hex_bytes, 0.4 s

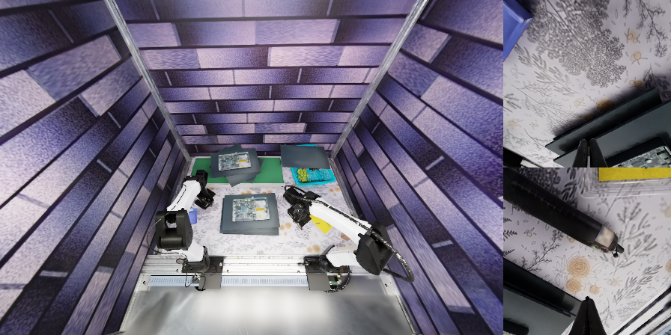R 226 813 291, 6 100 6, 57 1 -82, 2. L -250 812 376, 10 99 -1, 56 -5 83, 5. Camera 920, -1 78 63, 100 2 0

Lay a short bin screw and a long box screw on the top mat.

61B6858267FE8017BBFFF68B999893797809836FFF
